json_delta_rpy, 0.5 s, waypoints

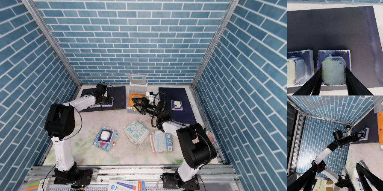R 375 -26 239, 36 93 7, 22 -1 -98, 93. L 524 233 54, 54 4 -84, 9 -100 0, 50. Camera -30 -91 800, 64 1 -77, 3 -100 1

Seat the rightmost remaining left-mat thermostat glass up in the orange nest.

{"right": {"rotation": {"roll": 0.0, "pitch": 0.1, "yaw": 0.0}, "grip": 1.00}, "left": {"position": {"x": -27.4, "y": -17.6, "z": 82.5}, "rotation": {"roll": -12.6, "pitch": -4.8, "yaw": -1.6}, "grip": 0.08}}
